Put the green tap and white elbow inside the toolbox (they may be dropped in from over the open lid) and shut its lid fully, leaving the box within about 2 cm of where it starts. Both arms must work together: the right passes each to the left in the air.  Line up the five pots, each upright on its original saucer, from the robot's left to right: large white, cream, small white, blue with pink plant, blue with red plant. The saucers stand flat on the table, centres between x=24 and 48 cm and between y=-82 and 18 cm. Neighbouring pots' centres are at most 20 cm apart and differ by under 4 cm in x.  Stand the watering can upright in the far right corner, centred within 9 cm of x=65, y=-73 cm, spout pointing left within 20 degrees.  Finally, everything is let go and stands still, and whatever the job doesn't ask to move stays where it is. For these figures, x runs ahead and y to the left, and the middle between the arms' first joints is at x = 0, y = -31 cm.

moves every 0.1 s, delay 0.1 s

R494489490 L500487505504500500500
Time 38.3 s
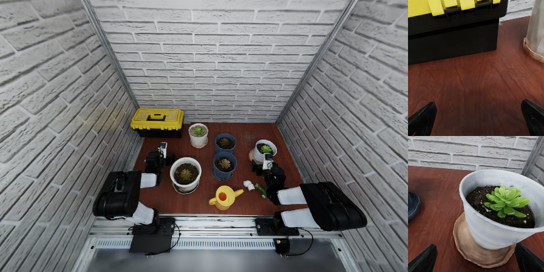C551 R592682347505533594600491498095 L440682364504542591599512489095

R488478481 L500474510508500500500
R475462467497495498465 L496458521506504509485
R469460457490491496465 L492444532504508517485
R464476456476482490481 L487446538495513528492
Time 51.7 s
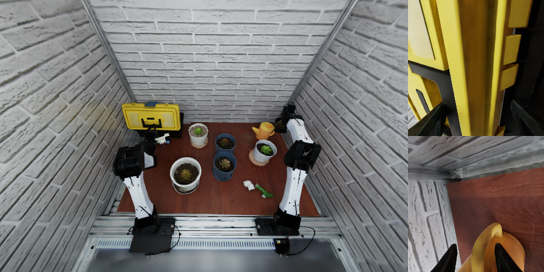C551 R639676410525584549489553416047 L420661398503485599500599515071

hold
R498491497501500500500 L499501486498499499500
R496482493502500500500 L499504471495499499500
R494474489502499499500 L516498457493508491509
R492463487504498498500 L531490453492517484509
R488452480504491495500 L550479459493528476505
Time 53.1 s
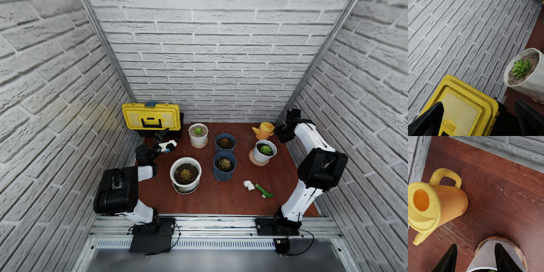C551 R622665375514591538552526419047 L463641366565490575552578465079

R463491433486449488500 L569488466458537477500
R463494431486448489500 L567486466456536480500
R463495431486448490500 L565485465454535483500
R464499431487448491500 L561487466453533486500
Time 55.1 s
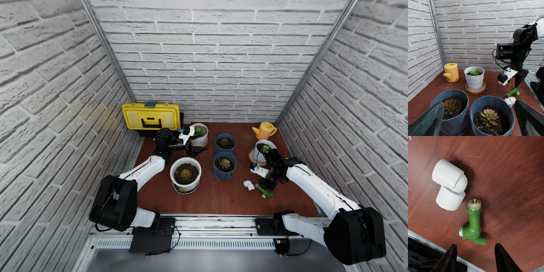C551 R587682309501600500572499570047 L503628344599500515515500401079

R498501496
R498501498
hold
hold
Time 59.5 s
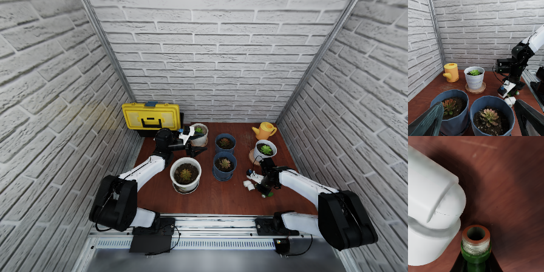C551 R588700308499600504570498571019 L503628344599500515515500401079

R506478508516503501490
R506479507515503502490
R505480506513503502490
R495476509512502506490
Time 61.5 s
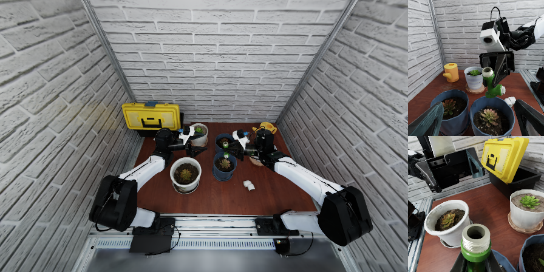C551 R524635344403518518521516597019 L503628344599500515515500401079

R464439506520478519490
R479456500516486513490 L511500500500504500500
R488468497512491508490 L522500499500507500500
R494476496509495505490 L533499500500509500500
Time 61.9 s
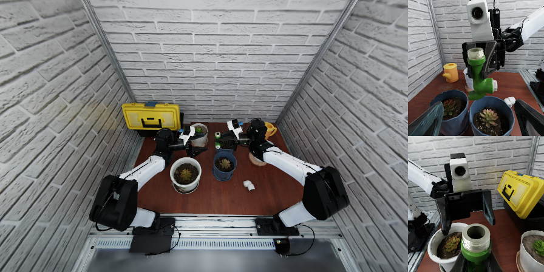C551 R516625347400504504504507600019 L506629344599500513513500401079

R495480498508497504490 L537497501501510500500
R496483500508498504490 L533496502501509500500
R496484500507498503490 L528497502501508500500
R496487501506499502490 L516499502500504500500
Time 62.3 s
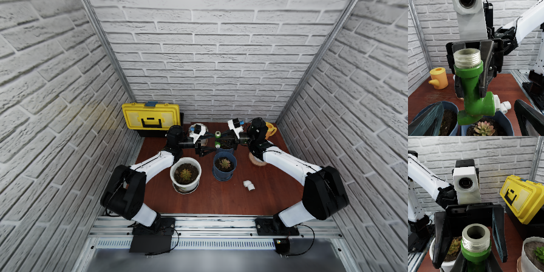C551 R515622346400501501501503600019 L518628343600500501501501400079

R497493501504499501490 L507501502
R499499501 L502500502
R500503502 L501500503
R500503501 L501500503
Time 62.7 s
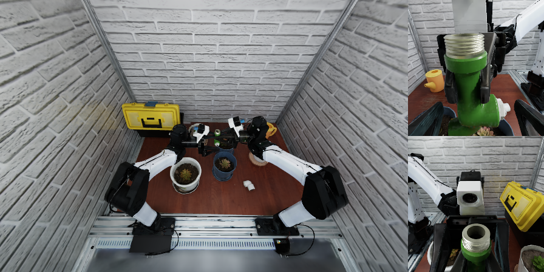C551 R515620346400500500500500600019 L519628343600500500500500400079

L501500503
L501500503
hold
hold
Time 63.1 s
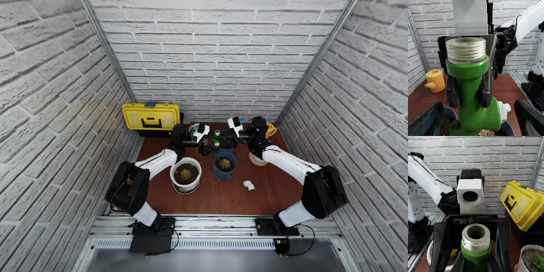C551 R515620346400500500500500600019 L520628344600500500500501400079

hold
hold
L499501500500500500460
L499501500500500500460
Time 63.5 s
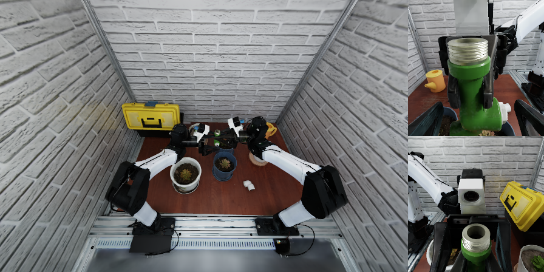C551 R515620347400500501501500600019 L520628343600500499499501400051

L499500500500500500460
L499501502499499500460
R500499498 L499501502498499500460
R500500498 L499501502499499500460
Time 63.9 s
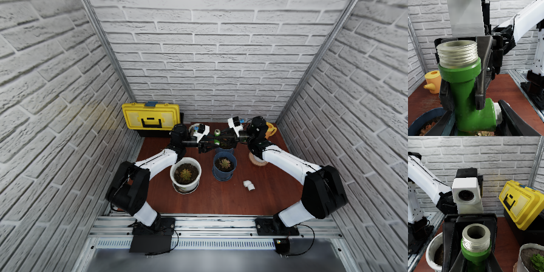C551 R515620347400500502502500600019 L520628343600500498498502400041

R500499498 L500501501499499500460
R500499498
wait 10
R500500498500500501529
R500500499500500501529
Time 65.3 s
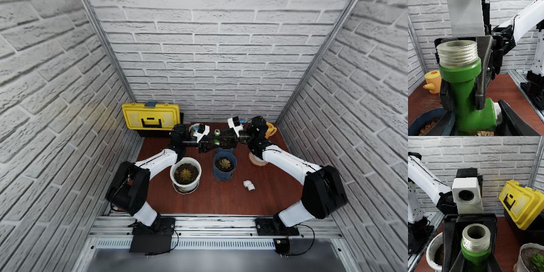C551 R515620347400501501501501600023 L520628343600500499499501400041

R500500499500500501523
R500501503 L500501497
R500501504499503500500 L500501496502503501490
R500501504499503500500 L500501496502503501490
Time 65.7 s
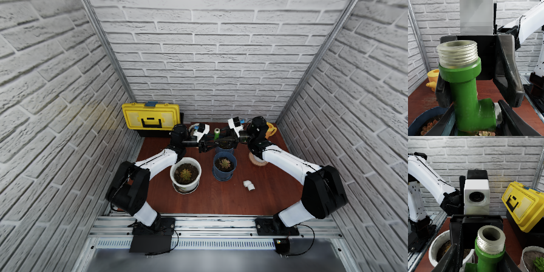C551 R515620345400500498498499600046 L520628344600500501501499400041

R513502504499506500500 L500501496501503500490
R526501504499510500500 L500500497
R545509498494516497516 L500499497
R559514494490521495516 L500498497
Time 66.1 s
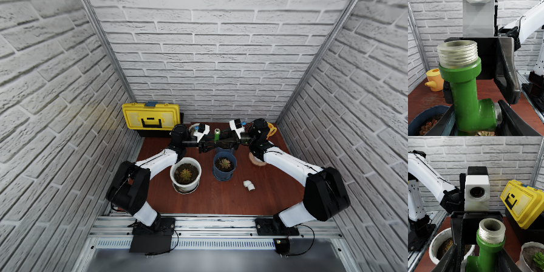C551 R520622345400501504504500600053 L520629344600500500500499400041

R557532484480523490508 L486497500502497500490
R550550478471523486500 L472496502502493500490
R543566475464525482500 L463482523502482500490
R543576473460527479500 L461463541504473499490
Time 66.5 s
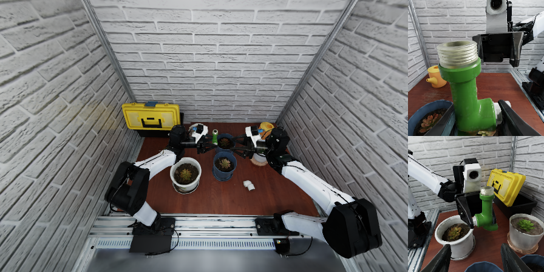C551 R537628336404512525527515595061 L514631346600502506506496400041

R545579473460530476500 L465451558505467498490
R546580471461532473500 L467447570505462498490
R548581469463532470500 L465454579504457499490
R550581467464531467500 L462465584501454499490
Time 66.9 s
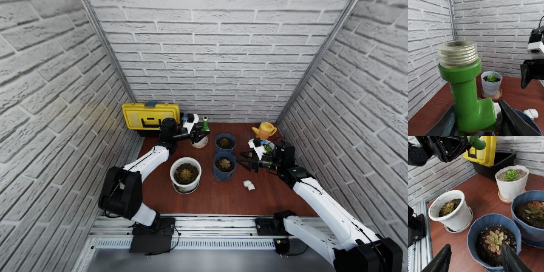C551 R549646328420542543558533575061 L505618364593499537537501407041

R551581463466530464500 L459480589499452499490
R551579460467529462500 L455493593497451499490
R551573460469527462500 L452495593496449499490
R553566463472525463500 L449489590498449499490
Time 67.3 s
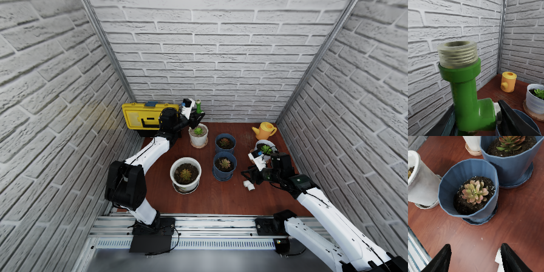C551 R559666318450575543583527549061 L496615391568502573573500432041

R548553469478522468500 L447480586499449499490
R542544472481519473500 L445476582500449499490
R531528480487513481500 L439479569499455499490
R522516487491509488500 L436486555498462499490
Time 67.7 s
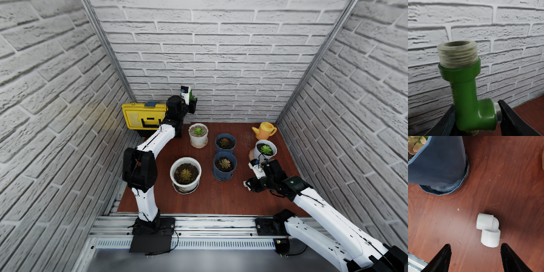C551 R569679311477591534594511532061 L482610419528502596596500472041

R516509491494506492500 L430493536497472500490
R511507492495504494500 L425495525498480500490
R509507492495503495500 L422495515499487499490
R508506492495503496500 L427492509501492499490
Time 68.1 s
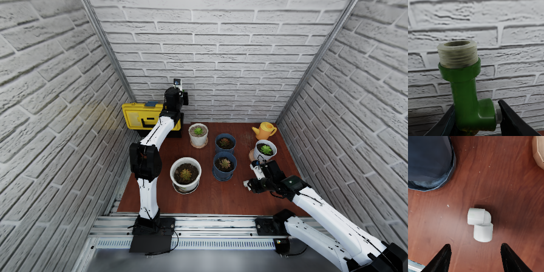C551 R571680310482592534595508529061 L461611429506507600600501494041

R507505493496502497500 L445490506502497499490
R505503495497501498500 L463488504503500499490
R503502497 L484487502504502499490
R501501499 L497487501504503499490
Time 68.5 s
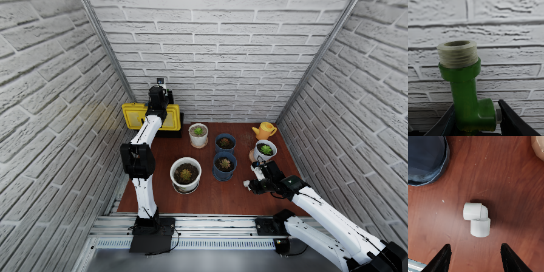C551 R572681308485594531596506527061 L443611431500508600600501500041

L504488501504503499490
L503488501504502499490
L502488501504501499537
L501488501504500499537
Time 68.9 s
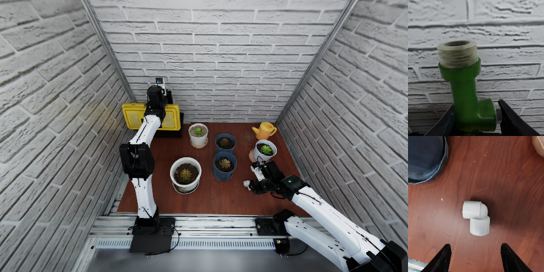C551 R572681308485594530596506527061 L444611431502508600600501498045

L501489501504500499532
L500492501
L500496501
hold
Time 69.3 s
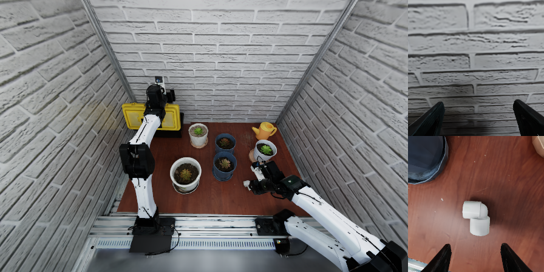C551 R572681308485594530596506527061 L444608431502505600600501498077

hold
hold
hold
hold
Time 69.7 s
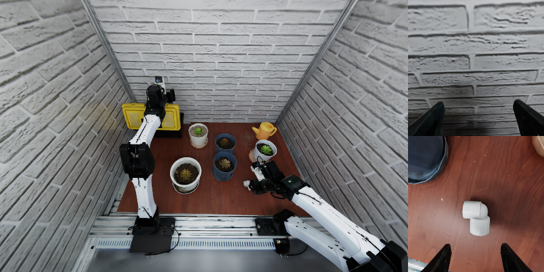C551 R572681308485594530596506527061 L444608431502504600600500498077

hold
hold
hold
hold
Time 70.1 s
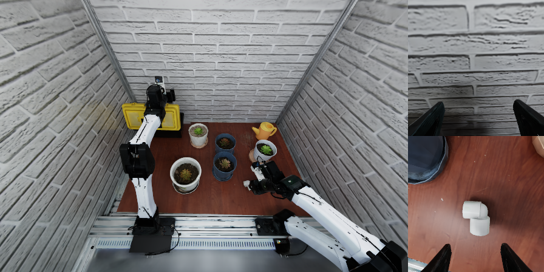C551 R572681308485594530596506527061 L444608431502504600600500498077

hold
R500511502498502499500
R501522503495503498500
R501531502491504497500
R502534502488504496500
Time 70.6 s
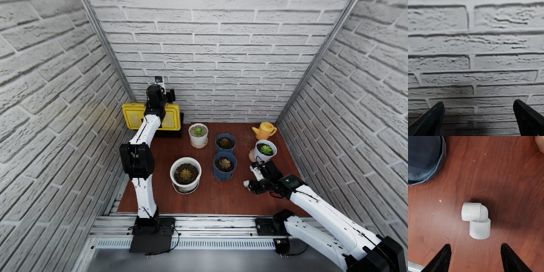C551 R572686308487596525596506526061 L444608431502504600600500498077

R502530502486504494500
R501527502485503494500
R500523502485502494500
R499518505487501494500
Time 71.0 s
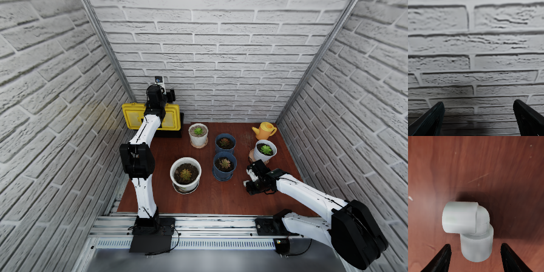C551 R573698307496600505597502523061 L444608431502504600600500498077

R499509506493501497500
R500503504497501499500
R501498502
R501497501
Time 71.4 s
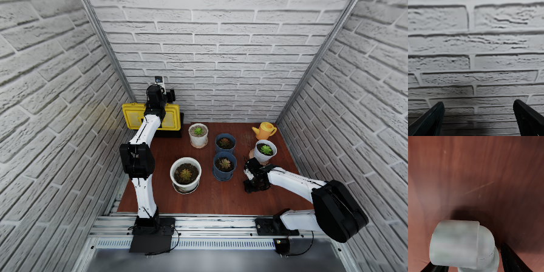C551 R573701308499600500597501523061 L444608431502504600600500498077

R501497500
R501497499
R500497500
R500498499
R501498498
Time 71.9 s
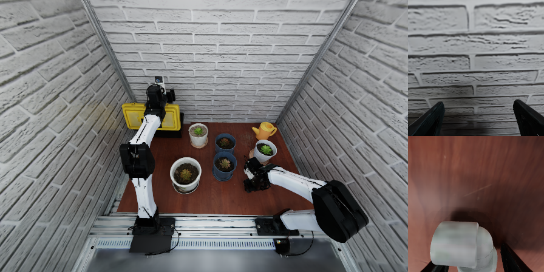C551 R573700309498600501597502522061 L444608431502504600600500498077

R501499497
R501499498
hold
hold
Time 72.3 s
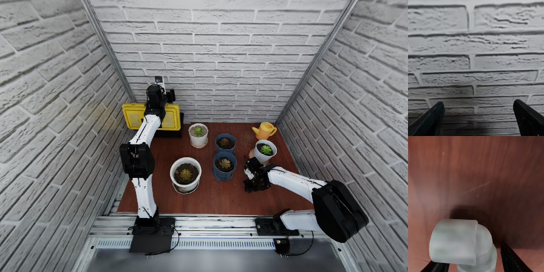C551 R573700308499600499598501522061 L444608431502504600600500498077

R500499501501500500460
R500499501501500500460
R500500501501500500460
R499500500500500500465
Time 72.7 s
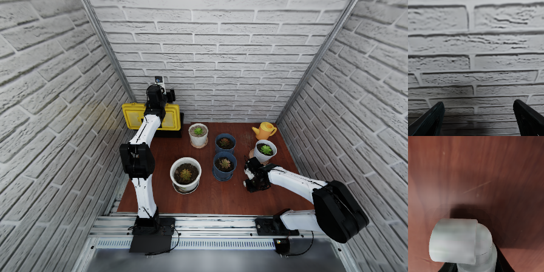C551 R573700309499600500598501522036 L444608431502504600600500498077

R500500500500500500465
R500500500500500500465
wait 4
R499487501509500504490 L500499489499500500500
R499473502518500508490 L500498478498500500500
R497455501515504511490 L500498467
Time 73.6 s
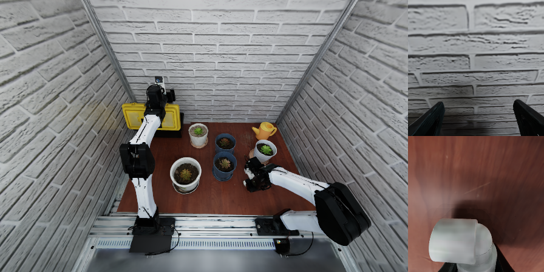C551 R572696310495600508597503522036 L444611430502507600600500498077

R496447499505508512490 L499486459499500500500
R480452506496513522490 L500474455502501500500
R462455513494516533490 L502471455504502500500
R448459515498516542490 L507481454503505500517
